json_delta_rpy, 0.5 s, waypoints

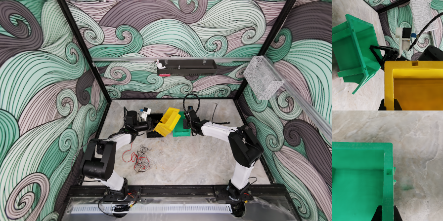R 429 -95 95, 71 5 -71, 6 -100 -1, 11. L 351 99 188, 33 -92 -21, -25 -30 92, 9. Camera -129 61 880, 64 0 -76, 0 -100 0

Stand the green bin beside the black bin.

{"right": {"position": {"x": 7.4, "y": 50.2, "z": -26.9}, "rotation": {"roll": 0.3, "pitch": -1.1, "yaw": -1.0}, "grip": 0.00}, "left": {"position": {"x": -15.0, "y": 36.4, "z": 16.6}, "rotation": {"roll": -8.1, "pitch": 9.8, "yaw": 12.3}, "grip": 0.00}}
